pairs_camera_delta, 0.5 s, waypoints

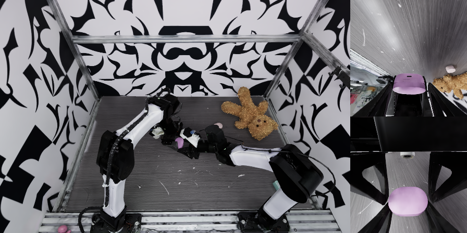R 28 135 842, -87 4 50, 31 -74 60, 58. L 13 118 831, 37 68 63, 30 -73 61, 74. Camera 879, 1 -62 -78

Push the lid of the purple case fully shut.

R: position x=+0 y=+0 z=+0 rotation rx=-0.1 ry=+0.0 rz=+0.0 grip=-7 | L: position x=+0 y=-2 z=-6 rotation rx=+1.1 ry=+0.6 rz=-0.4 grip=+1
